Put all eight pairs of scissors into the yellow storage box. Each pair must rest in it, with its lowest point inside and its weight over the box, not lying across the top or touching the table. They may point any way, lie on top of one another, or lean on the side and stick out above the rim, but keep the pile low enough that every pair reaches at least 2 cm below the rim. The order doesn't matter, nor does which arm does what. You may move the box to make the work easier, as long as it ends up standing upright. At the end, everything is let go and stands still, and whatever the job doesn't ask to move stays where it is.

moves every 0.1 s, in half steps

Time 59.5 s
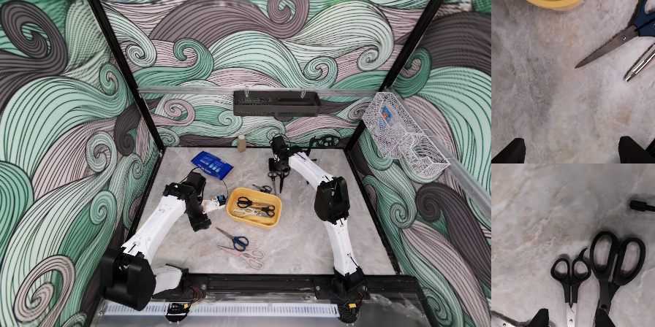C552 R541708403497590543600502503035 L459698330514598511542505409070

R494544447457500492500 L412492484497472499506
R514536433466502491500 L413492481499472498507
R511522453478502494500 L415490482499474498505
R506516469484502495500 L417490481499474498507
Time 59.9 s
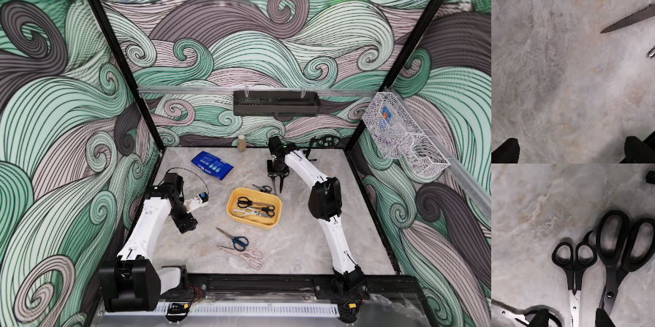C552 R539712400498595531600501503035 L444698329512598512559503419079

R505514475486500496500 L418492483499476498505
R501512481490500499500 L423490485499476498507
R499510489 L433490486500480500506
R496508497 L447490490502486499500
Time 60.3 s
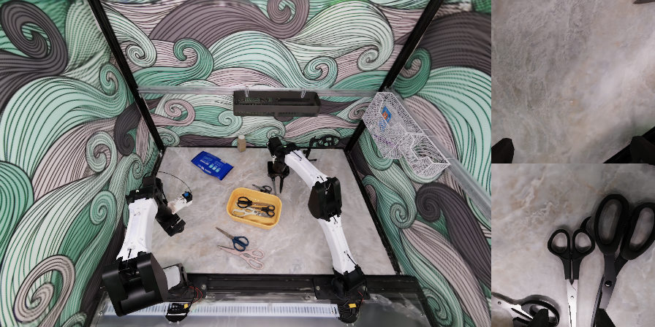C552 R540712396499597526600500503035 L430698326511599512572501430088

R497506499 L466488496502492499500
R500506500 L472486499502494499500
R501506502 L475484500502494499500
L470484500503492501500
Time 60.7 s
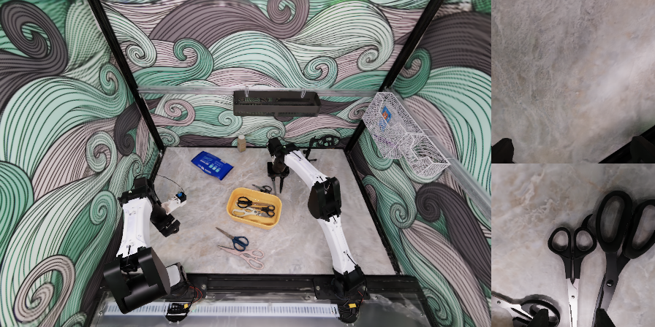C552 R540713396499597525600500503035 L425698325511599512575499434088

L475484500503492501500
L478484501503492501500
L478484501503492501500
L477484499503492501500
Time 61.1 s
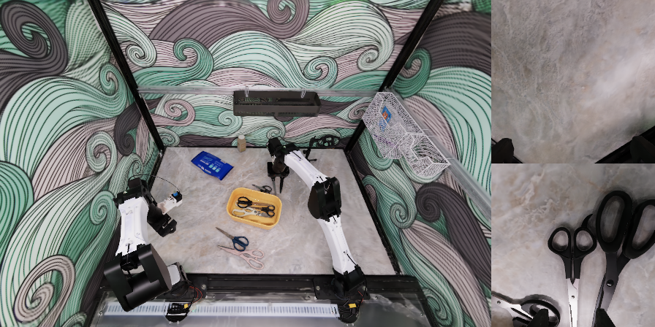C552 R540713396499597525600500503035 L422698325511599512577499437088

L477486499503492501500
L484486500
L490486503
L495484503
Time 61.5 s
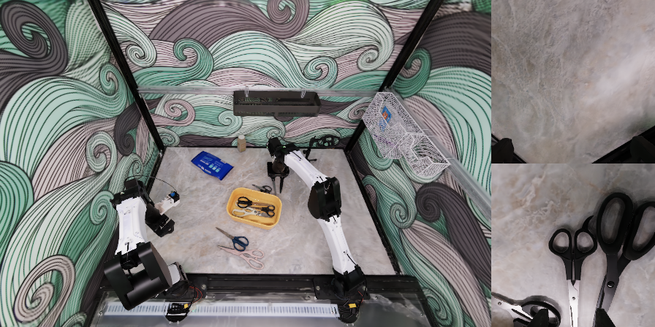C552 R540713396499597526600500503035 L420698325511599512579499438088

L495484503
L495484503
L495484503
L496488502
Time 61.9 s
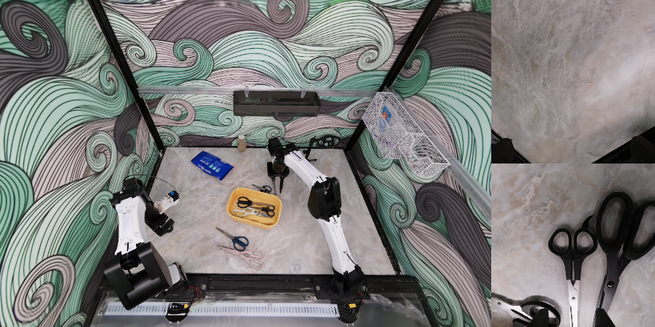C552 R540713396499597525600500503035 L420697325510599513579500439088

L497492499
L501496497
L499496498
hold
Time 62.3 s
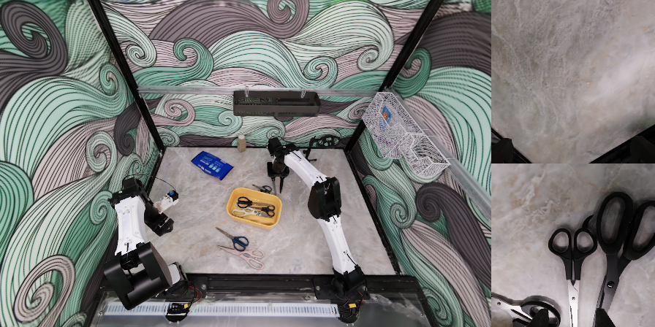C552 R540713396499597525600500503035 L419697325511599513579500439088

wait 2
R498512508
R496524518502498499500
R495536521
R493536524505496502500
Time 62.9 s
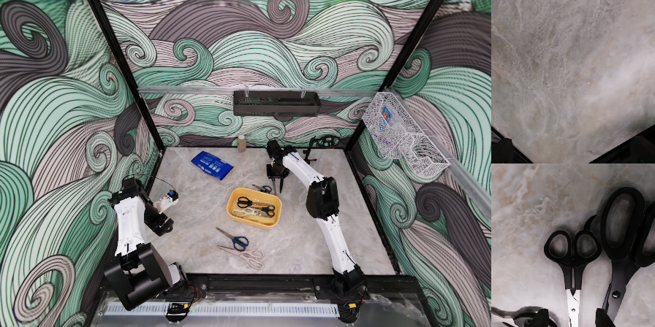C552 R539718397500597524600499503035 L419696325510599514579500439088

R494530523508496502500
R495532521507496501500
R496532514
R497528511
